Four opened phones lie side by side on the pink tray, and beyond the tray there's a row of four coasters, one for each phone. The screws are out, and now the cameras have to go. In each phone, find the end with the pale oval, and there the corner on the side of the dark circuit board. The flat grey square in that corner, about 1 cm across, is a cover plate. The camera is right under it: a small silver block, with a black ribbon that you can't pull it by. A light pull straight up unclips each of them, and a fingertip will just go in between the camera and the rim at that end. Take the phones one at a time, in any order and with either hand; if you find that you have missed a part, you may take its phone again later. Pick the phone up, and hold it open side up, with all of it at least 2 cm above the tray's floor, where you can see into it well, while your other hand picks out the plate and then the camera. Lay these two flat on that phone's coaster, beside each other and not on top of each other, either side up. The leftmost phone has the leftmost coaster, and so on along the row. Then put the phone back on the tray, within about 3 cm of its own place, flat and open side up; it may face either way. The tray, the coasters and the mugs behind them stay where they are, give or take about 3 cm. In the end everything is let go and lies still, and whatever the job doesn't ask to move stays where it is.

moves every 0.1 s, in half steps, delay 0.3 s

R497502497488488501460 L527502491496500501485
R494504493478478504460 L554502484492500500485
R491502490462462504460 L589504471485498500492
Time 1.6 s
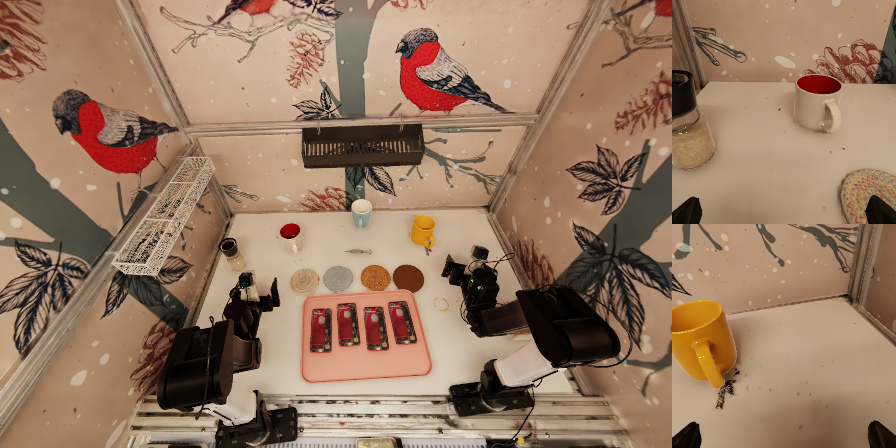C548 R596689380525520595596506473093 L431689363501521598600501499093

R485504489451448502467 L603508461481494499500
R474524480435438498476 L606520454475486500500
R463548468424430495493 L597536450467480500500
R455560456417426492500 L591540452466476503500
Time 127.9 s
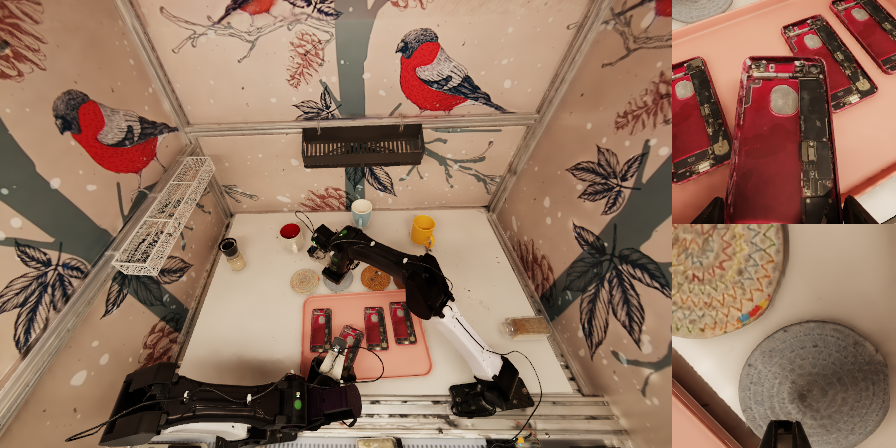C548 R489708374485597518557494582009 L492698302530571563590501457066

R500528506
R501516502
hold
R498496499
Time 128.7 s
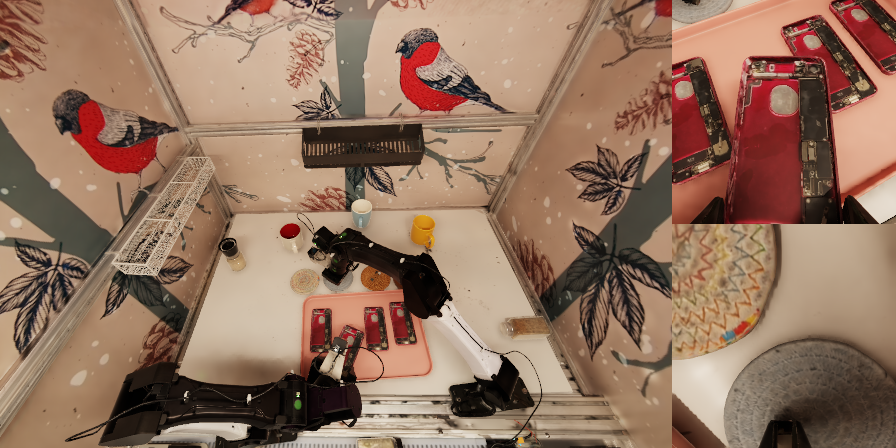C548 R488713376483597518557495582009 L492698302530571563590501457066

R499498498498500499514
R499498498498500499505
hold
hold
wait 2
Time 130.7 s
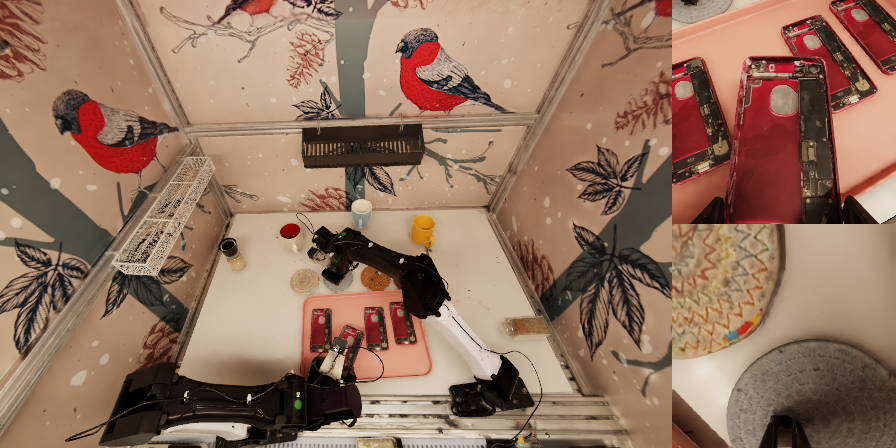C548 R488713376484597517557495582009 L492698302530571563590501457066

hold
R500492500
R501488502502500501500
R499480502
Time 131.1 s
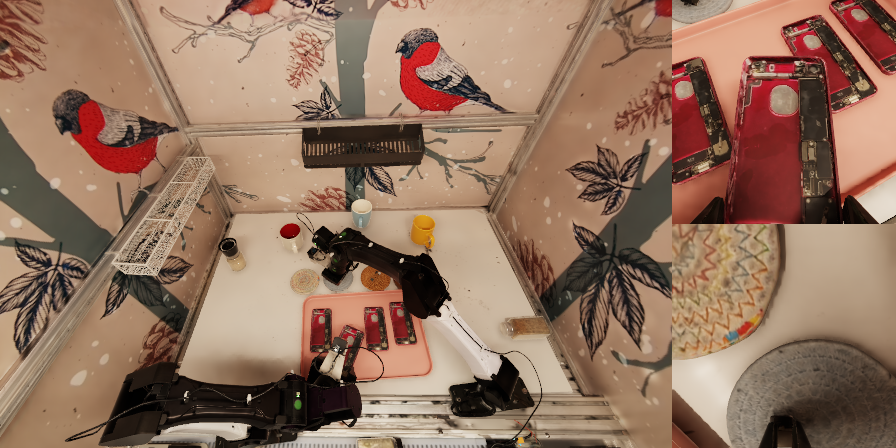C548 R488713376483597517557496582009 L492698302530571563590501457066

R499474502505500503500
R499474502
R499474502
R499474502
R499476502
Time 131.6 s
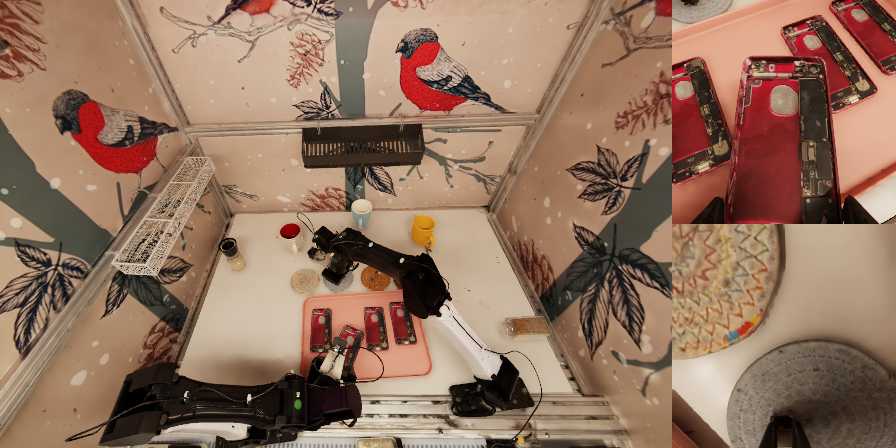C548 R488713376483597517557496582009 L492698302530571563590501457066

R499474502
R499474502
R499476504
R499478502
R499482502
R499490502
R498496501
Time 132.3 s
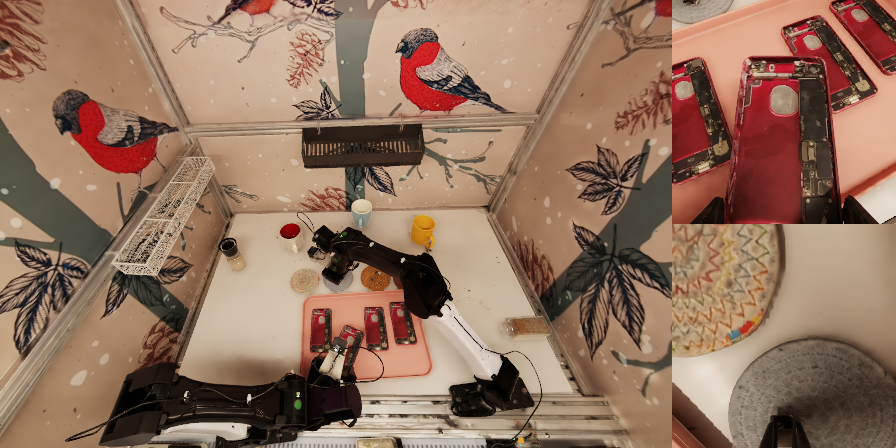C548 R488712376482597517557496582009 L492698302530571564590501457066

hold
R497498503
R497498503
R497498503
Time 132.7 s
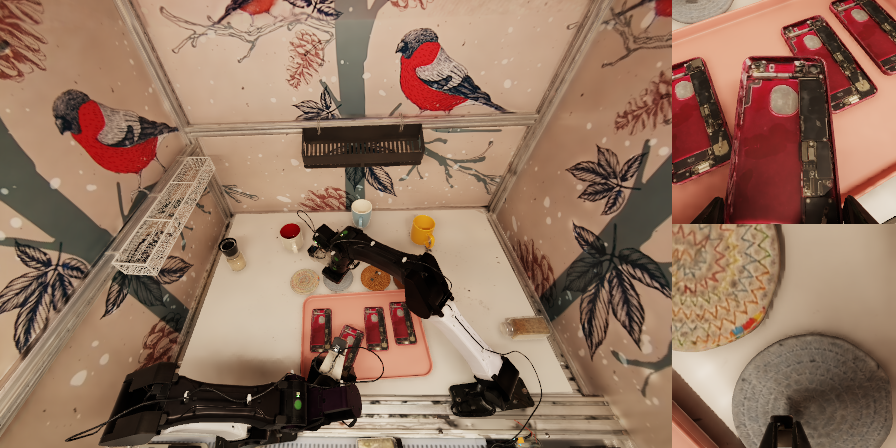C548 R488710376482597518557496582009 L492698302530571564590501457066

hold
R499504498
R499506498
R501506498
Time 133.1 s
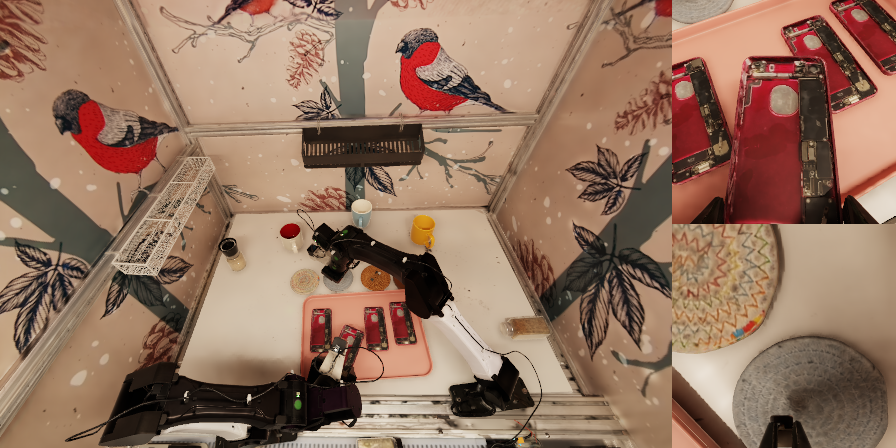C548 R488709376481596519557495582009 L492698302530571564590501457066

R502506499
R501512498
R501518498497500497500
R503518497
R503520497
R503524497
R503524497
R503524497
R503524497
R503524497
R503524497
R501524498
R501520498
R501518498
R501518498
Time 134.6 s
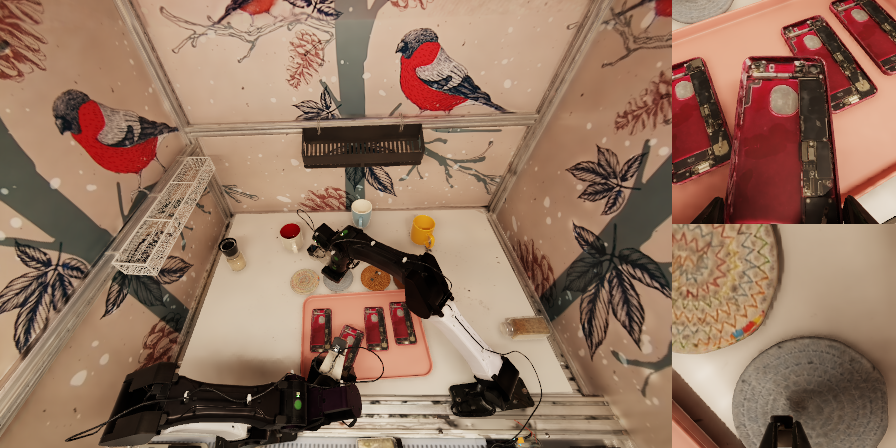C548 R488710376482597518557495582009 L492698302530571564590501457066

R503516497
R501512498
R501510498
R502508499
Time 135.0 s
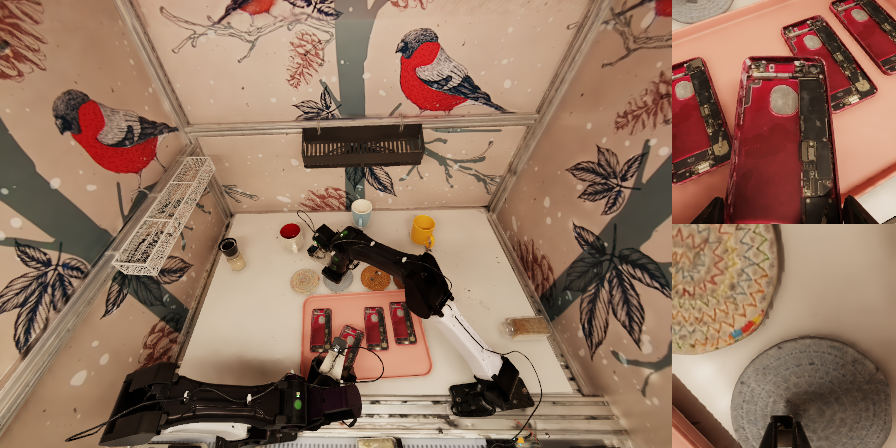C548 R488711376482597518557495582009 L492698302530571564590501457066

R502506499
hold
hold
hold
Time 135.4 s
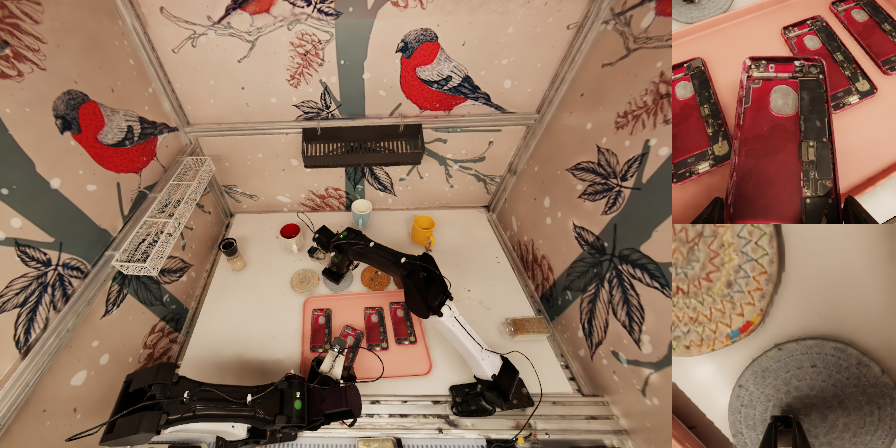C548 R488712376482597518557495582009 L492698302530571564590501457066

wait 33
R500500500499500498513
R500504500498500499513
R500504500498500499508
R500504500
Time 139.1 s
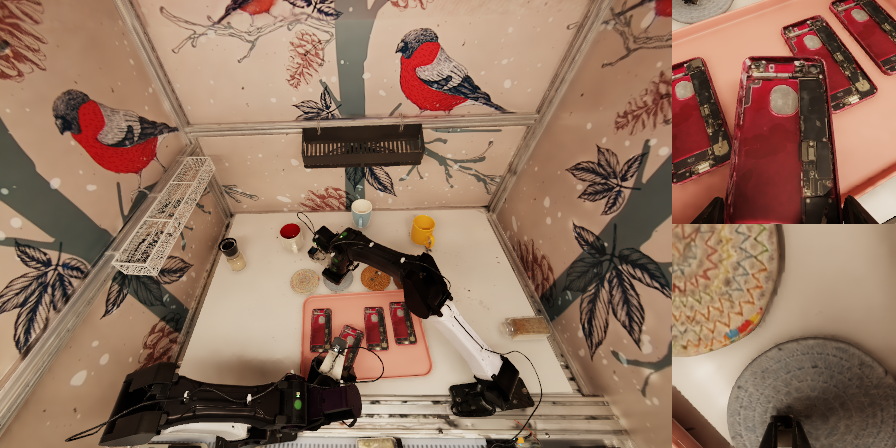C548 R488713376483597517557495582011 L492698302530571564590501457066

R499508498
R501510498
R499510498
R501514498
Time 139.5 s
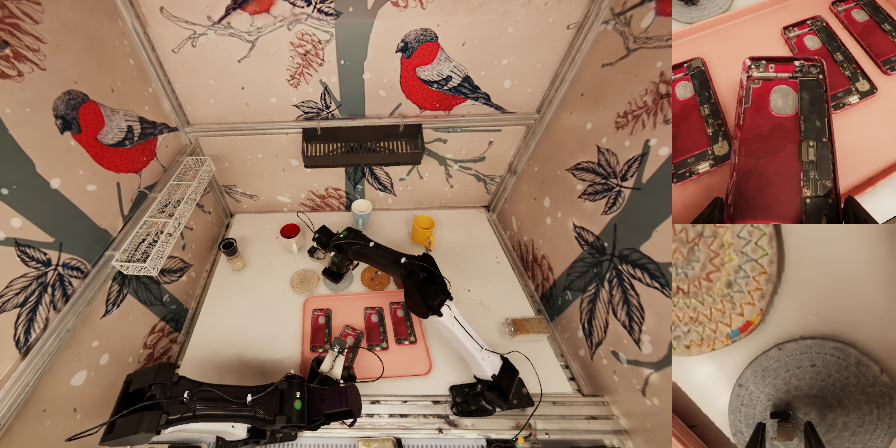C548 R488712376483597518557495582021 L492698302530571564590501457066

R501510498
R502504499
hold
hold
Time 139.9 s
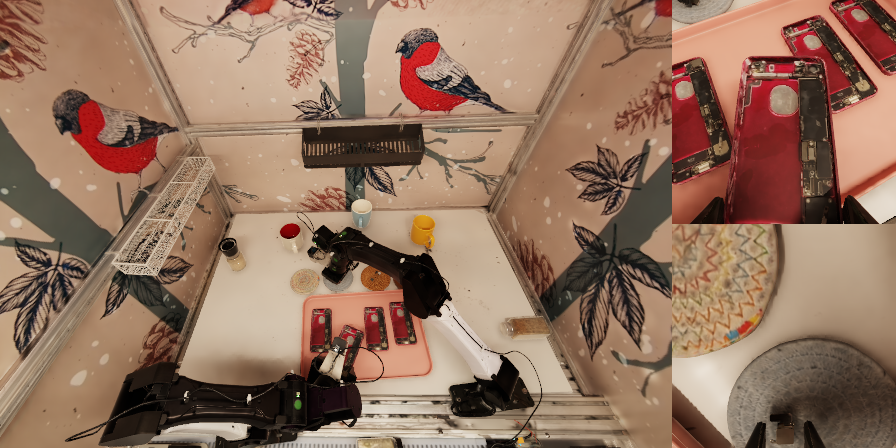C548 R488712376483597517557495582021 L492698302530571564590501457066

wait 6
R498498501502500499488
R498498501502500501488
R498498501501500502494
hold
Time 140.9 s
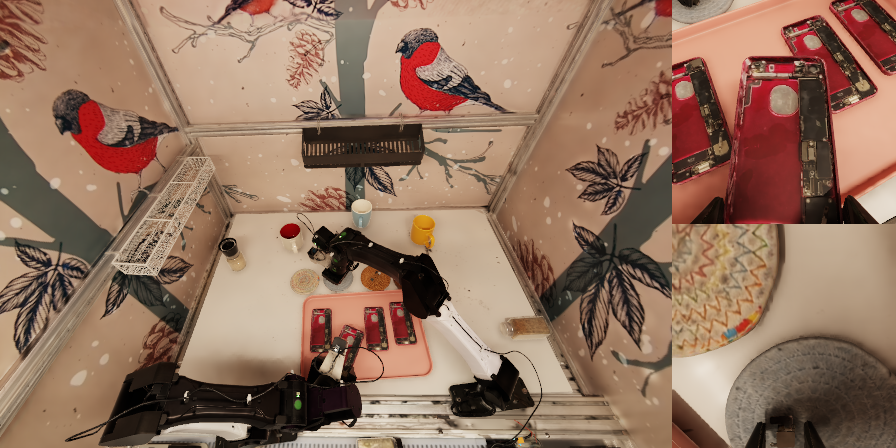C548 R488713376484597516557496582021 L492698302530571564590501457066

hold
hold
hold
hold
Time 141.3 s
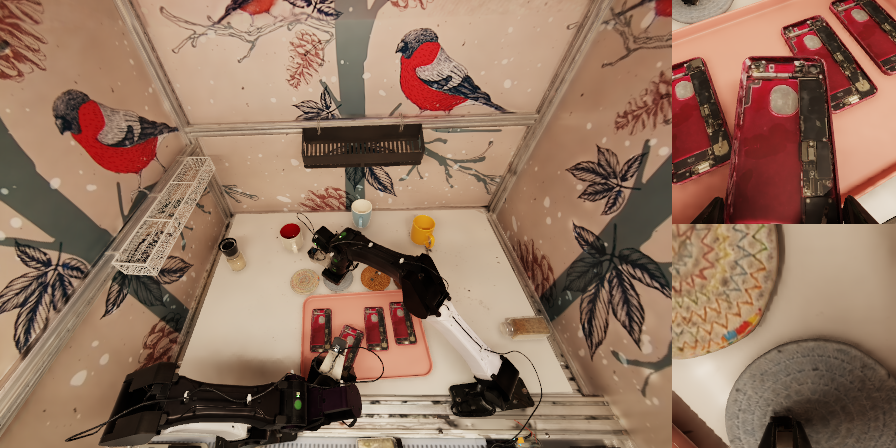C548 R488713376484597517557495582010 L492698302530571564590501457066

hold
R502496499
R502496499
R502496499
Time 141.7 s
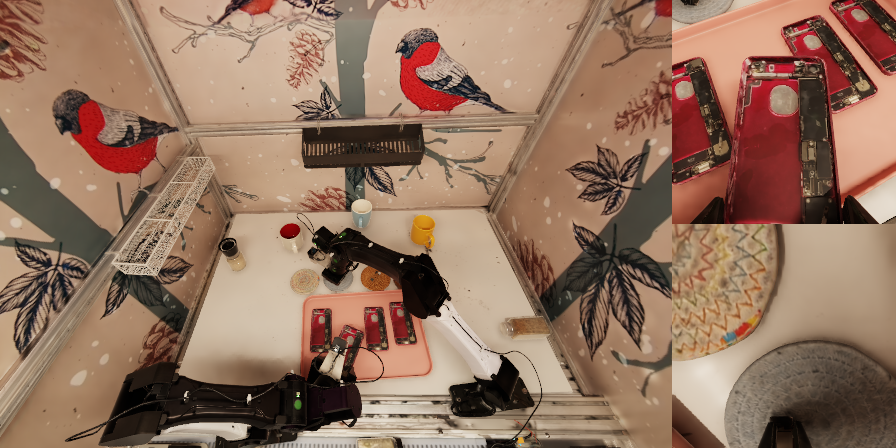C548 R488714376483597517557495582010 L492698302530571564590501457066

R502496499
R502496499
R502496499
R502496499
R501496498
R502496499
R502496499
R500496500
R500496500
R500492500
R498488501
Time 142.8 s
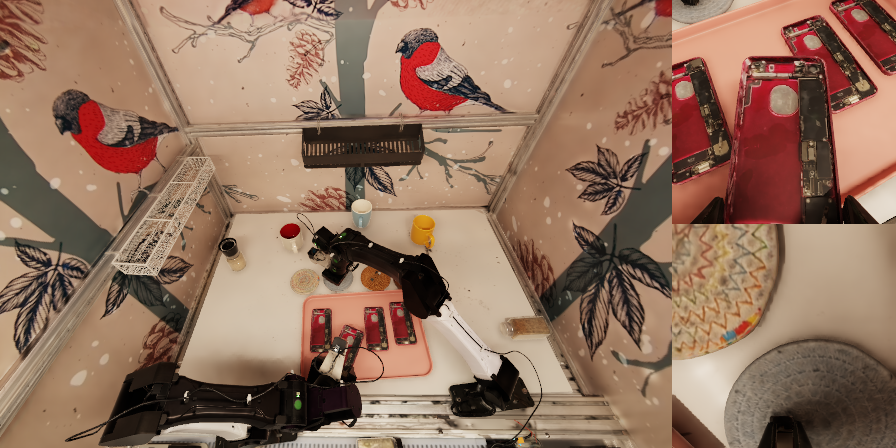C548 R488714376484597517557495582010 L492698302530571564590501457066

R497482503502500501500
R495478505505500503500
R492478508505500505500
R492478508505500505500
R492482508505500505500
R492486508505500505500
R491488506505500503500
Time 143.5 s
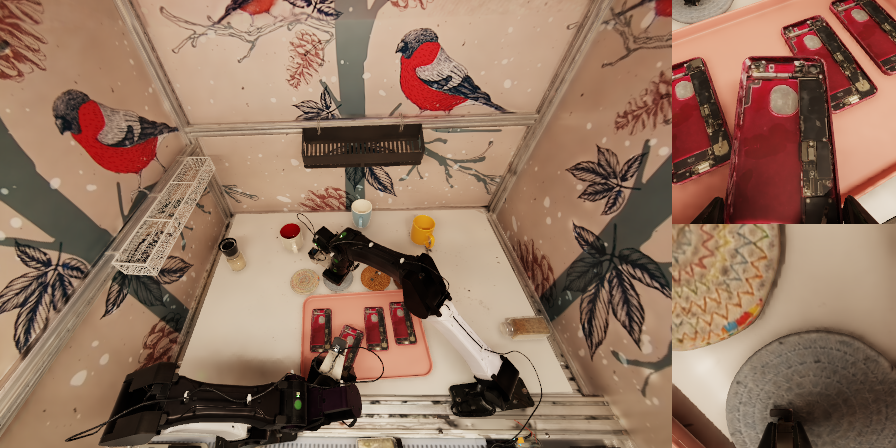C548 R489713375485598516557496582010 L492698302530571564590501457066

R491488506
R493490506
R493490506
R493492506
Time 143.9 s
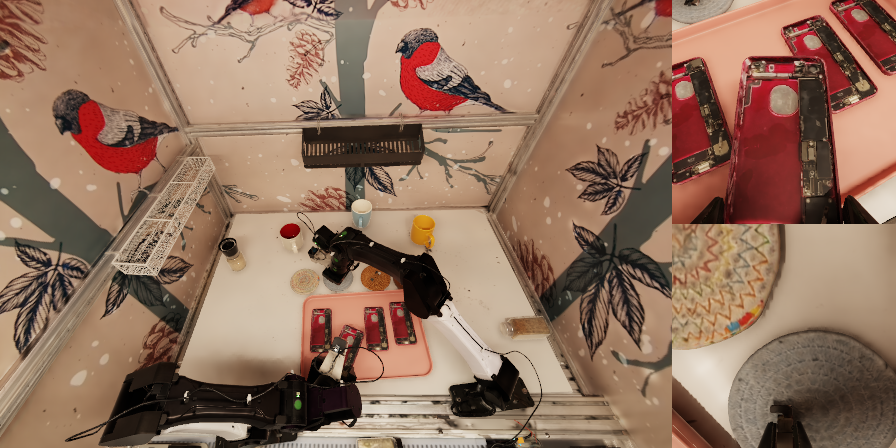C548 R489712375484597516557496582010 L492698302530571564590501457066

R493492506
R493492506
R497496503
hold
R503506497
R503506497
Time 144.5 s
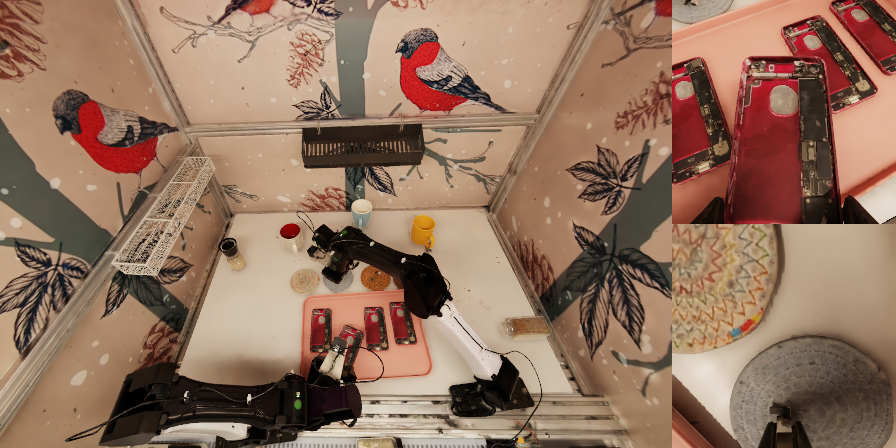C548 R488711376482597518557495582010 L492698302530571564590501457066

R503506497
R503506497
R503506497
R503506497
R503506497
R503506497
R507506502 L505500517499492498490
R512506507 L511500536501484498490
R517504516 L522498562500472494490
R523504523 L537490579501464487490
R526502530500500500500 L553480594503460481490
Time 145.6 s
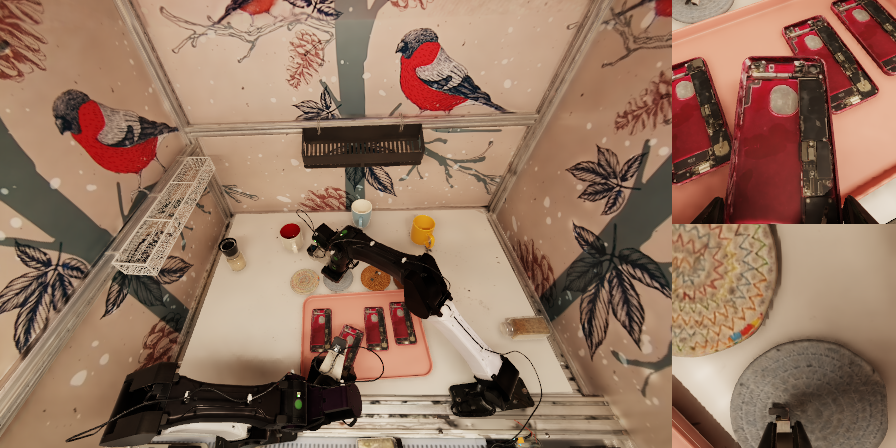C548 R488710377482597518557495582010 L491699303528572564591501459066

R523500533 L561480598506456476490
R518500528 L554500587507458478490
R512500524 L544518575507458478490
R506510515 L528526551508466481490
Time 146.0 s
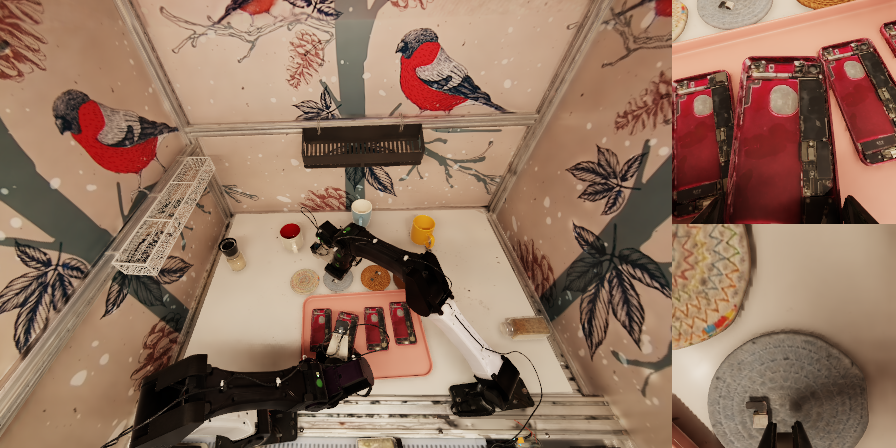C548 R491710380483597518558495582010 L494701315514572568597502477066

R502522508496496499500 L519526534508470483490
R501528502 L511520520505478488490
R500532500495498497500 L508520514505486495490
R502538499493498498500 L504518509502490499490
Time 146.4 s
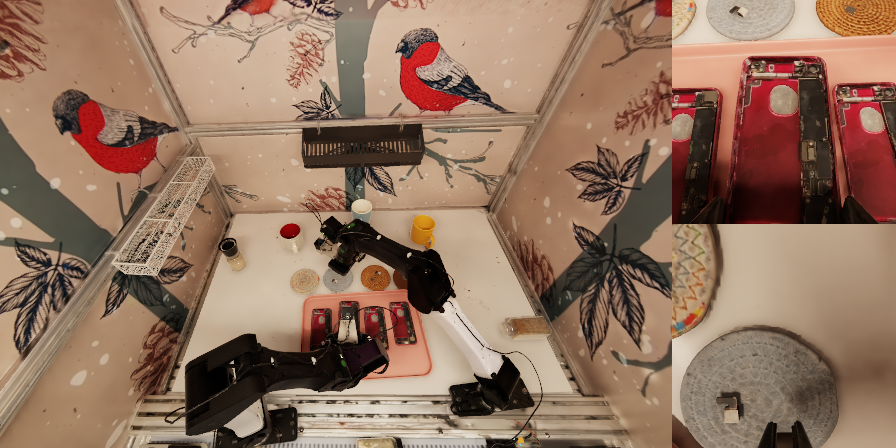C548 R494709383483597519558494581010 L499706324505571570600499494066

R502538499493500498500 L500516508501494504490
R501538498493500498500 L500514506501496504490
R501538498493500498500 L502510506501496504490
R501538498493500498500 L502506508
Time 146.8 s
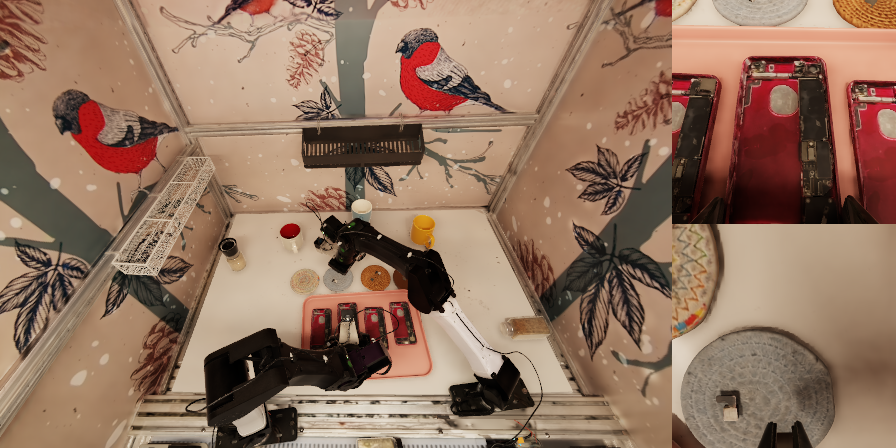C548 R494709383483596520557494582010 L499712325500571571600498502066

R501538498493500498500 L502504508
R502536499493500498500 L503500505
R500528500 L503502505
R499512502 L503500505
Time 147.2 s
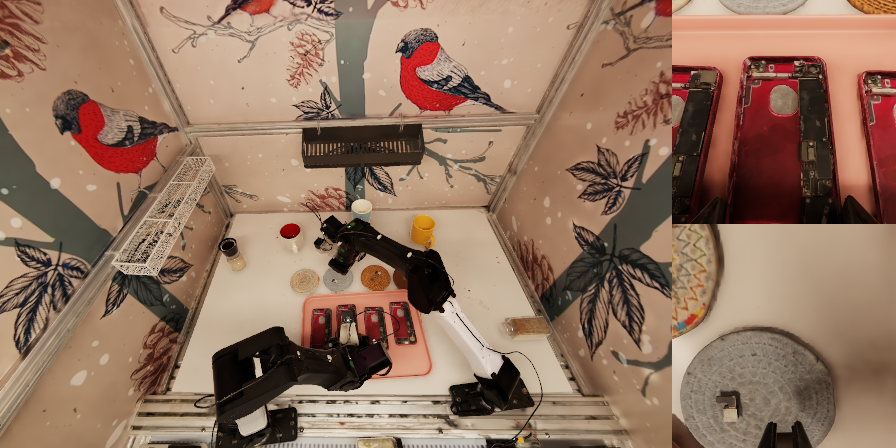C548 R494709383483597519557494582010 L499714325498571570600501502066

R495494503 L503500505
R496494501 L503500503
R498496501 L503502503
L501500504
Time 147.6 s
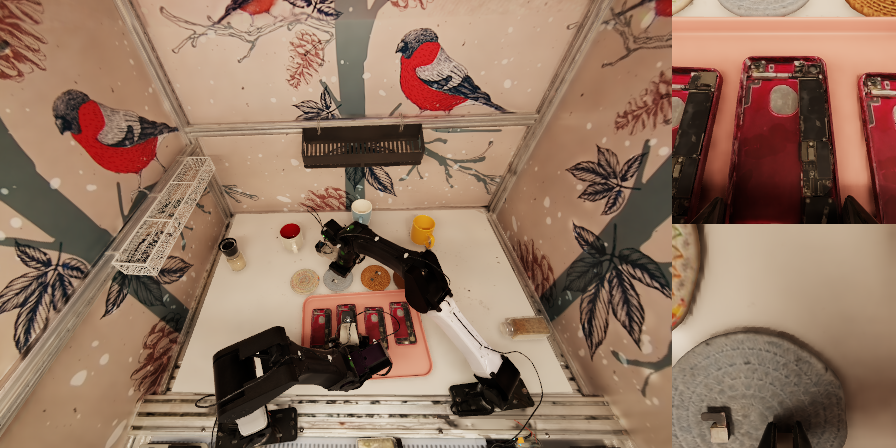C548 R494714383484597516557496582010 L499714325498571571600501503066

hold
hold
hold
hold
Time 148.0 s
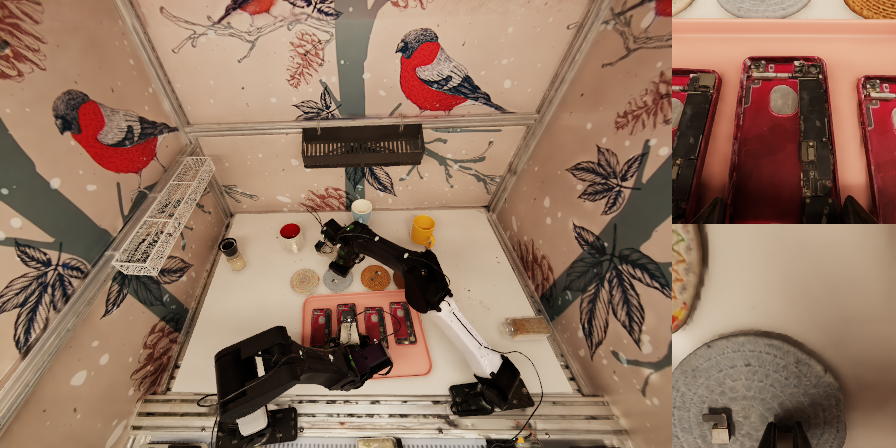C548 R494714383484597517557496582010 L499714325497570571600500503066

hold
R500498500502500499512 L499502498499500502514
R500498500502500499512 L501502498499500502513
R500498500500500500506 L501502498499502502512
L498502499
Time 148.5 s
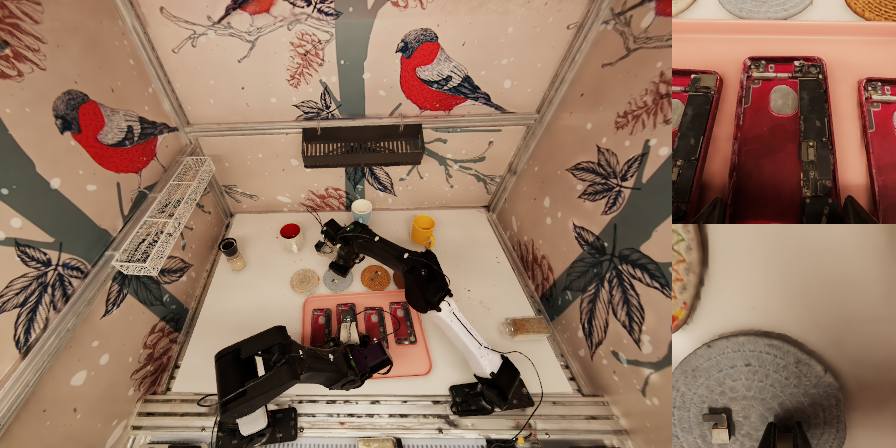C548 R494714383484597517557496582012 L499714326497570571600500504066

L495504497
L497504497
R498492501502500501500 L498498499500502500500
R499486502 L499492498499502498500
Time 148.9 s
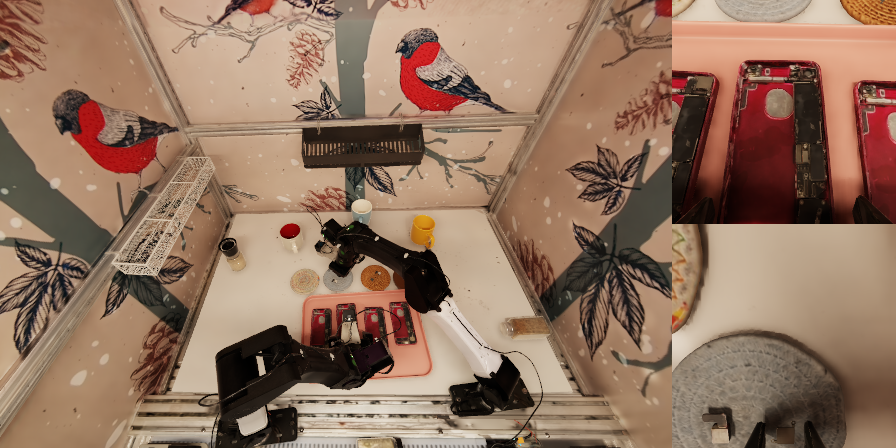C548 R494714383484597517557496582021 L500713326497570571600499504078

R497470503505500505500 L504478501502502491500
R495454505508500506500 L509464502505500486500
R495432497505498503500 L509442502503502489500
R497408490502496501500 L504430499502502493500
R505396455498494492500 L469430492498504499500
R518422409489492480500 L436436484497506503500
R532466360476490465500 L400462474494508508500
R533464341474488463500 L378494468489510515500
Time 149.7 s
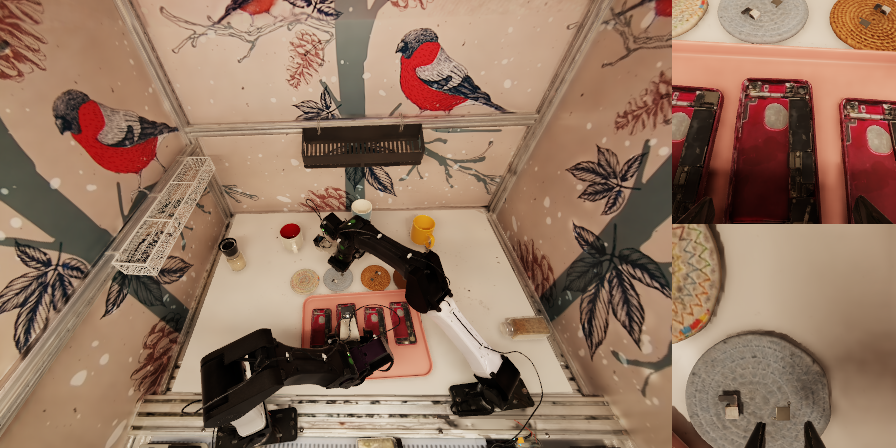C548 R493707384482597519557495582021 L500708326500569572600495504078

R528448362482492472500 L397522469488512518500
R528442392489496480500 L421534475489512515500
R527454437495502487500 L458536482492512510500
R525468469497504490500 L480536489493510506500
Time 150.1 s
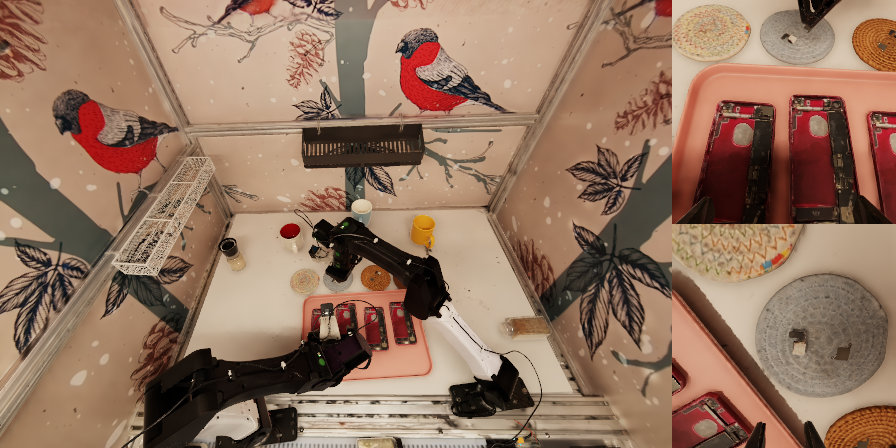C548 R494700367493599509549496587021 L486699324501569572600495504078

R519478487500506494500 L499520496498508499500
R516480490501504496500 L508508500499506496500
R513480493 L508504500499504496500
R513482493 L508502500
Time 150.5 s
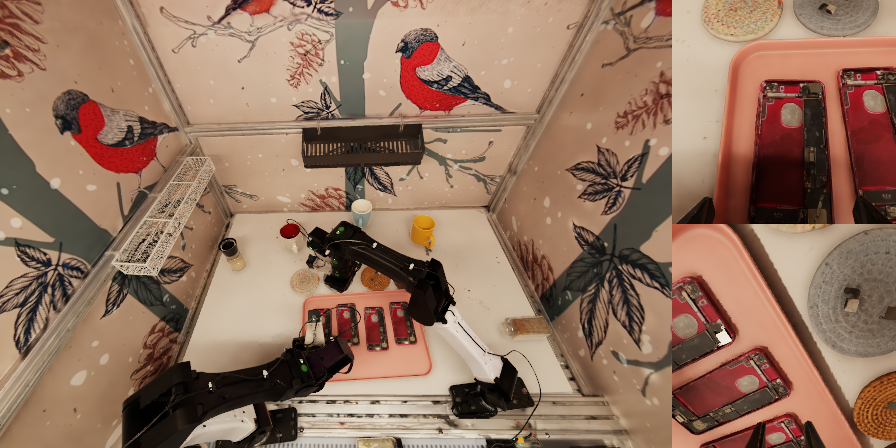C548 R495696357498600505547497588021 L476704321498572569600503501078

R511480493 L506502498
R507482494 L506502498
R501488496 L504502499
R499498496
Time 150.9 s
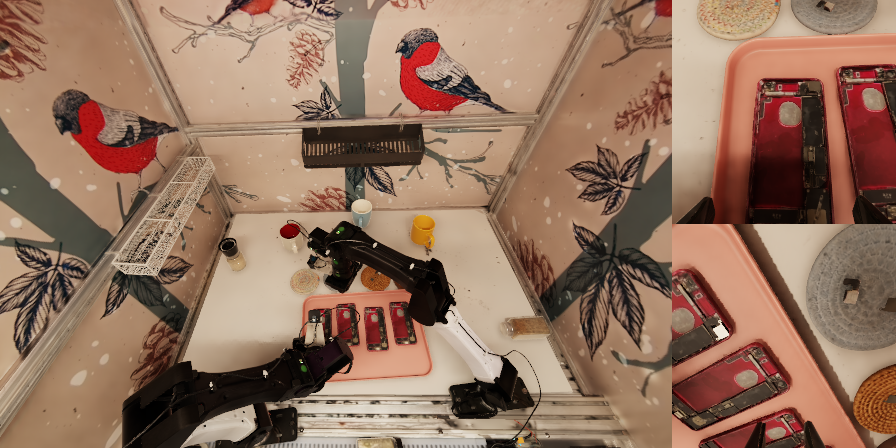C548 R496695357500600505548496588021 L477704321499572569600502500078

R499504496
R498506499
R498504499
hold
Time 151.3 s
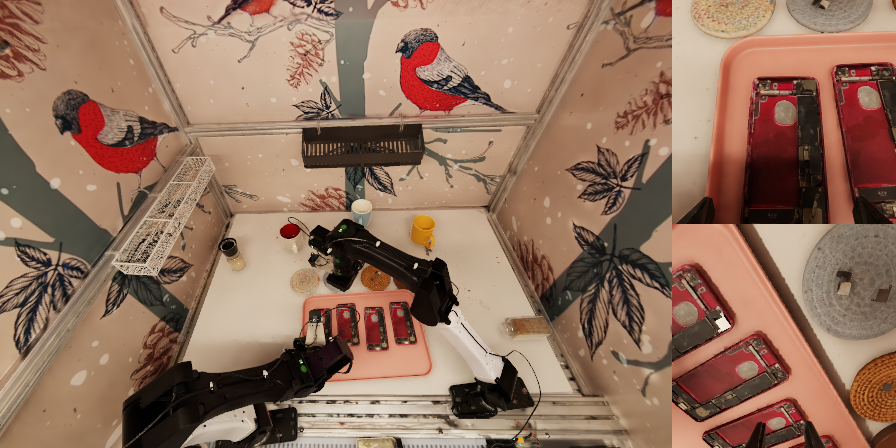C548 R497693356499600506549495587021 L477705321500573569600501499078

hold
hold
hold
hold
hold
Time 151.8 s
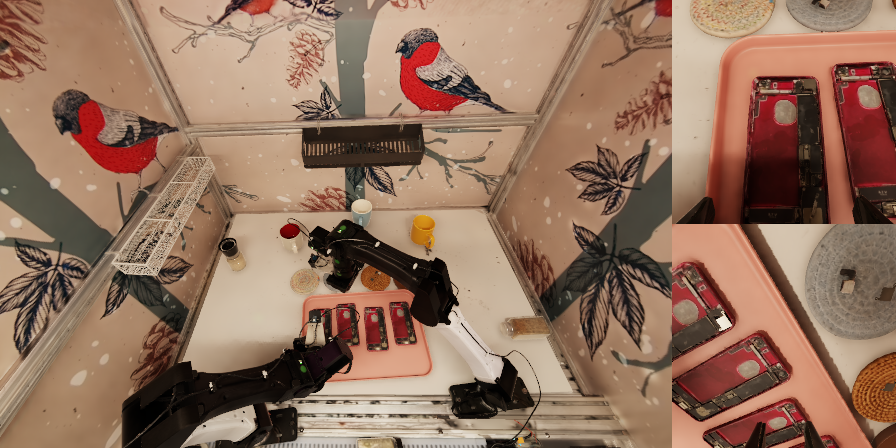C548 R497693356500600505549495587021 L477705321500573569600501498078

L501510502
L501518502
L501524502
L501518502
L503514503
L505514503
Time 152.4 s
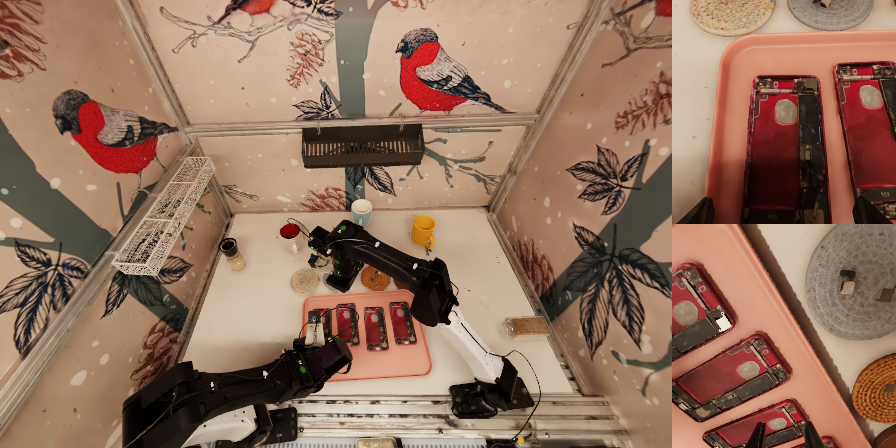C548 R497693356500600506549495587021 L477706321500573569600501499078

L504520501
L502522501
L504516501
L505510503
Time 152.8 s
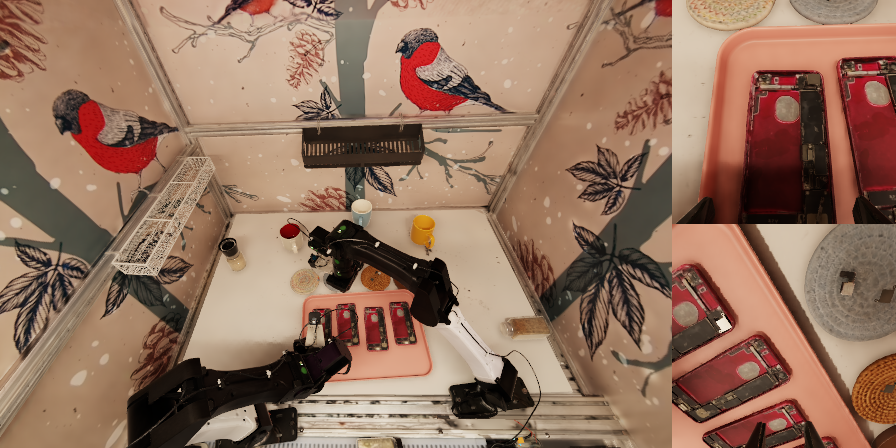C548 R497693356499600506549495587021 L477708321500572569600501499078

L504506501
L502504501
L502506499
L502506499
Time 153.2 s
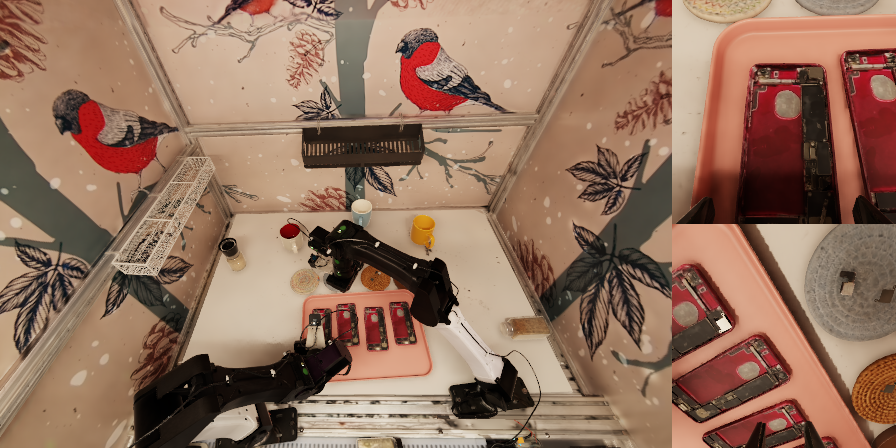C548 R497693356499600506549495587021 L477710321500572569600501499078

L499506498
L499504498
hold
hold
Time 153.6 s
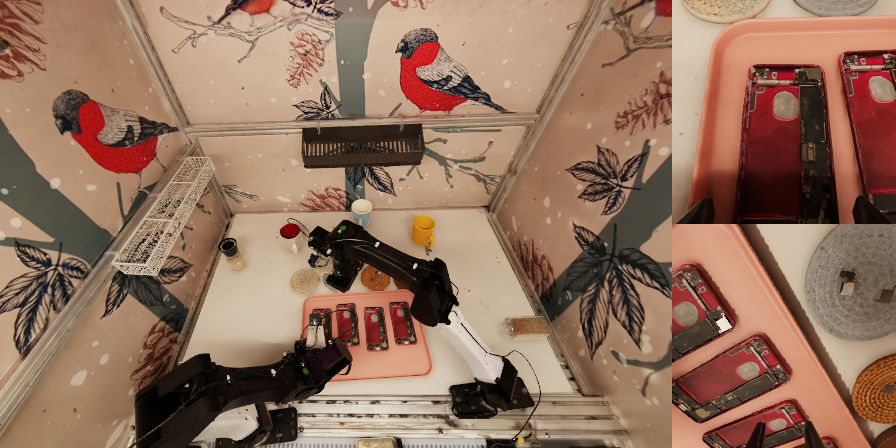C548 R497693356499600506549495587021 L477711321500572569600500499078

L502508499502502499500
L502512499
L502516499
L504514501
L505510503
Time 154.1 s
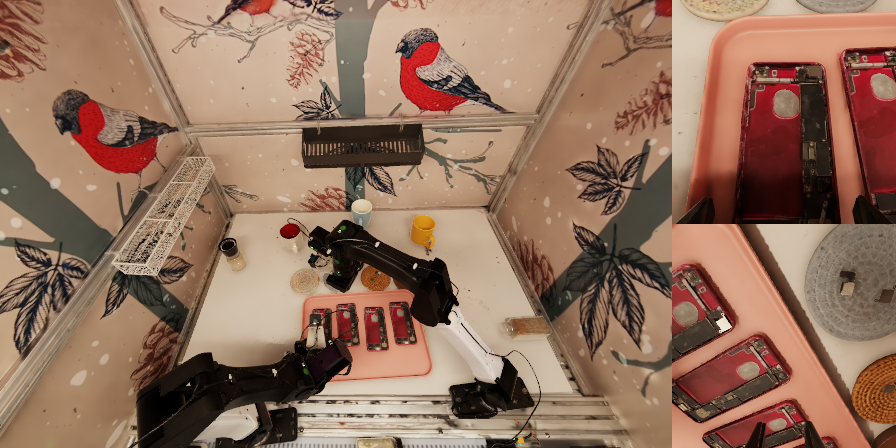C548 R497693356499600506549495587021 L477711321500572569600501499078

L505504503
hold
hold
L499502498
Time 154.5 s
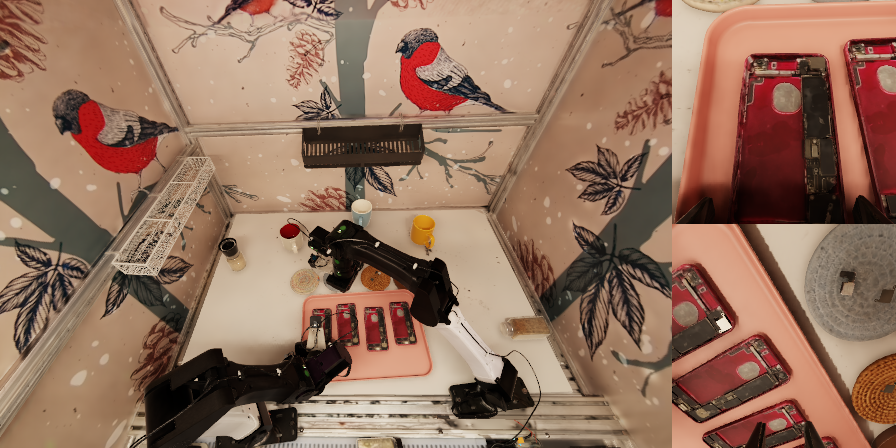C548 R497693356499600506549495587021 L477714321501572569600501498078

L499504496
L499504496
L499504496
L498504499
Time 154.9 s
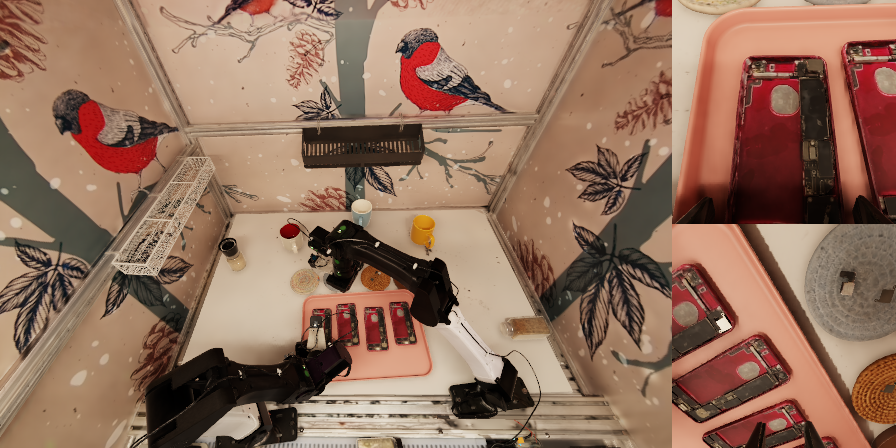C548 R497693356499600506549495587021 L477714322501571570600500498078

L498504499
L498504499
L499502496
L499504496
L499502496
L497502497498500501460
L498502499498500501460
L499502498498500501460
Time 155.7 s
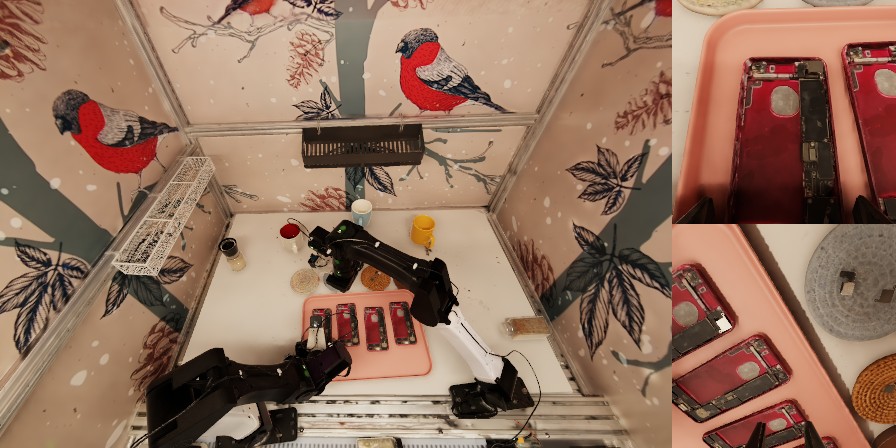C548 R497693356499600506549495587021 L477714322501571570600500498078

L499502498498502501460
L501502498498502501460
L504496499499502498490
L506488500501502496490
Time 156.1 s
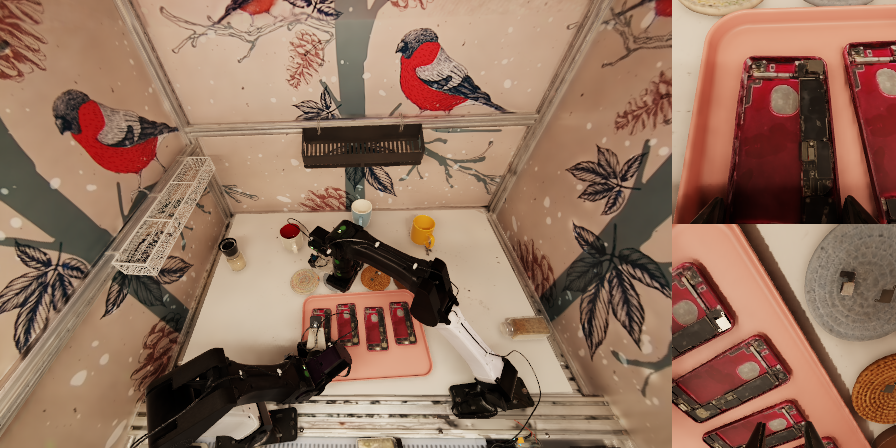C548 R497693356499600506549495587021 L477714322501571570600501498066

L512474505505500488490
L517460510510500481490
L518440506509504485490
L518422506510506489490
R515498479502498501500 L535420476510522497490
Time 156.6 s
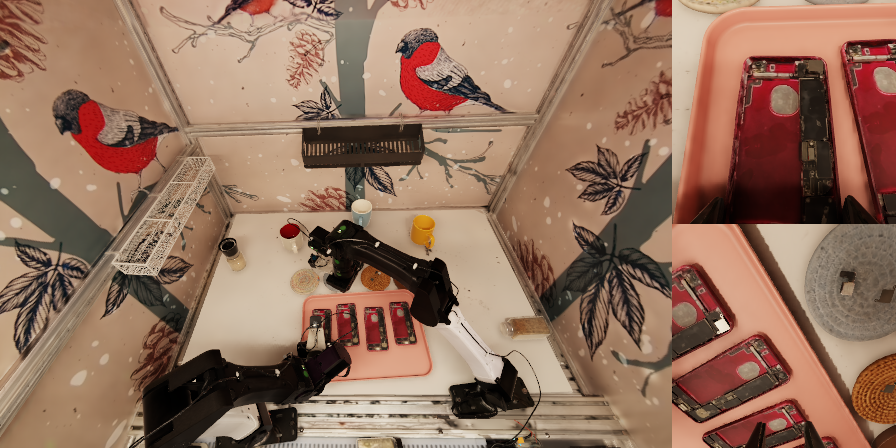C548 R497693356499600506549495587021 L478713321503572569600499497066

R530494457503496503500 L557422448509540502490
R546482424507492511500 L567438425508550508490
R538460416514490523500 L562448420507550511490
R521460412518490530500 L550456437508538508490
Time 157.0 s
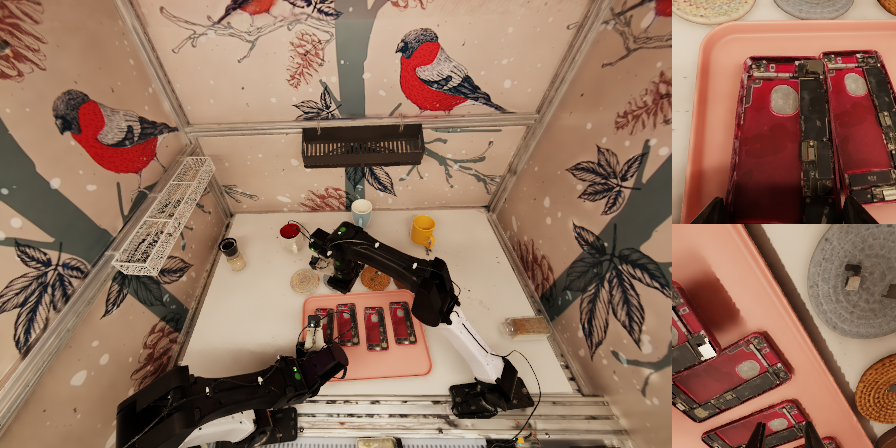C548 R500696353503600503548496588021 L480706317512572568599494489066

R499474416518490530500 L542456456511528503490
R473496437512496524500 L529456484512512497490
R463508454508500516500 L521458503513502493490
R461510477505506513500 L519458516512496489490
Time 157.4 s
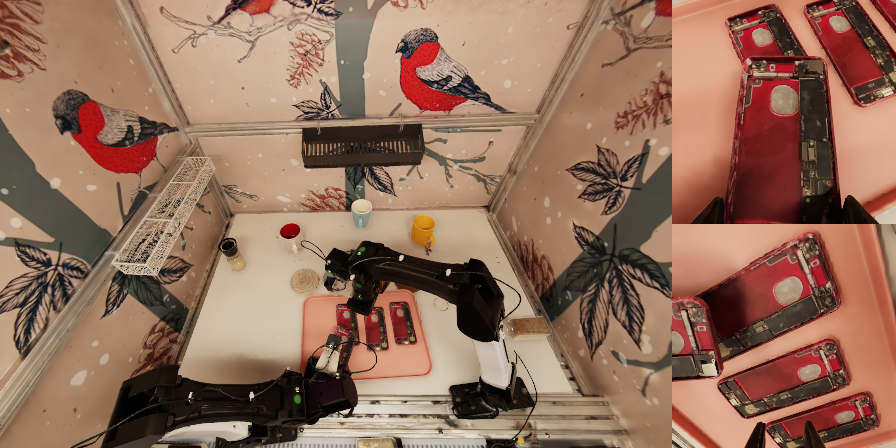C548 R511694338502600504543496590021 L488703304525575561592500462066

R470506487505508511500 L519458518513494488490
R480498495504508507500 L521458517513494486490
R488494501503506505500 L523458517513494486490
R491494504503506505500 L521462515511494487490
